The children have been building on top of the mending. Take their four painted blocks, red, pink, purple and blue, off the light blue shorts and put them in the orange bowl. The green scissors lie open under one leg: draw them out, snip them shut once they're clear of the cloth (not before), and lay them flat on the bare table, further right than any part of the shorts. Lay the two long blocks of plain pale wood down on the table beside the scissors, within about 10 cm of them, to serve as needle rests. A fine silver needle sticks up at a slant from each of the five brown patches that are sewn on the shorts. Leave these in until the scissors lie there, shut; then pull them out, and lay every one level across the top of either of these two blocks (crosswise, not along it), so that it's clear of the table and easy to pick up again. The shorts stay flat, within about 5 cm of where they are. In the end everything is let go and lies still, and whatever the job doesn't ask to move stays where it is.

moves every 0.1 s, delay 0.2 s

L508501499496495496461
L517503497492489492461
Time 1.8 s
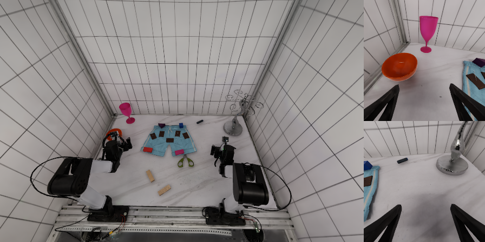C548 R564704378506545589600503492093 L396696388484536592598493520093

L522502496488484489479
L520498497488480487500
L513500494486476487500
L511507489484475487500
L511510486482475487500
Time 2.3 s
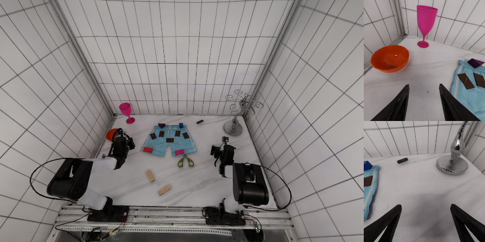C548 R564704378506545589600503492093 L406696389479547586594485531054

L511514484481475487500
L511517483480475488500
L512519480479476489500
L512517479479476490500
L512515479480476490500
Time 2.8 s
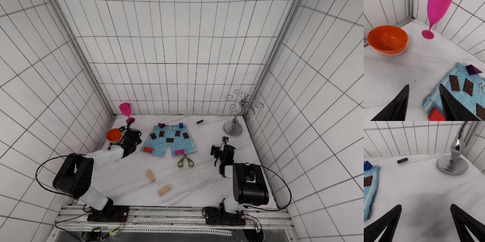C548 R564704378506545589600503492093 L415696389471565570580476555054

L513513478480476490500
L513513477480477490500
L515513476479478489500
L517513475479479489500
L518512475479479489500
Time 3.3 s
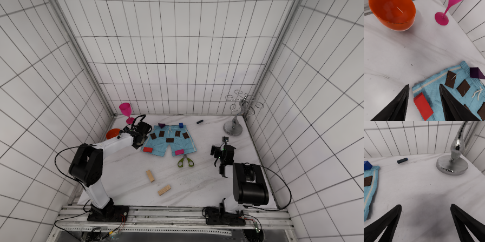C548 R564704378506545589600503492093 L424699387468581549559477577054

L519511474478479489500
L511509476482484493500
L509508476483486494500
L507508475484488495500
L510506480485488495500
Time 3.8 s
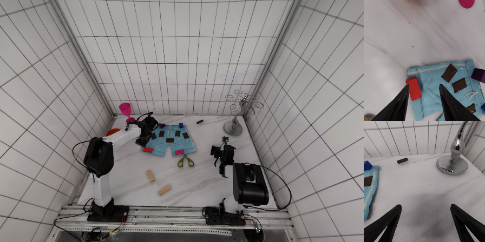C548 R564704378506545589600503492093 L432701385474592528537482591054

L507506482486491497500
L506505482487492497500
L505505482487492498500
L505504483487491497500
L505505484487491497500
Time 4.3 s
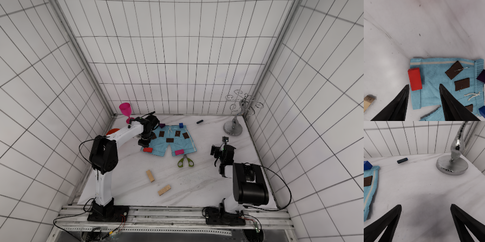C548 R564704378506545589600503492093 L436702383480597516524489596054

L504505483487492498500
L501504483489494500500
L498503484490496501500
L495503485492497502500
L495502487493498503500
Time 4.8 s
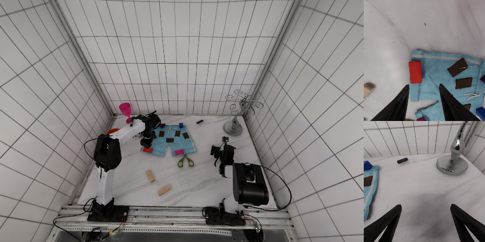C548 R564704378506545589600503492093 L440703382485599509516494599054

L495502488493499503500
L494502488493499503500
L495502489494499503500
L495502491496500502500
L497501495497500502500
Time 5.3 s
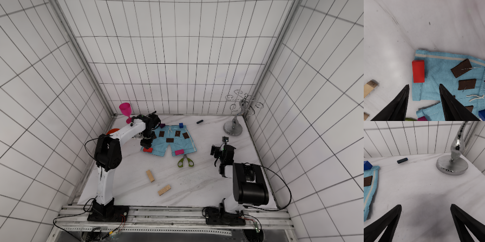C548 R564704378506545589600503492093 L440703381485599505514497599054

L498500498
hold
hold
hold
hold
